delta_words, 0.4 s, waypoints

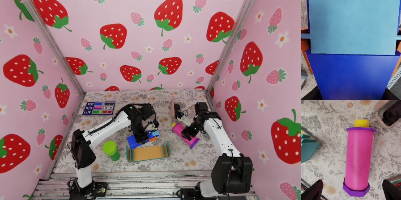R 217 753 383, -21 95 22, 70 -1 72, 96. L -67 733 334, 11 99 -6, 37 -10 -92, 68. Camera 900, -2 76 65, 100 2 0

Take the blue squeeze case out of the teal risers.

R left 71 up 35 near 43 tipnear 7 ccw 22 tipright 19 open 1 L left 77 up 50 away 100 ccw 28 tipright 10 close 42
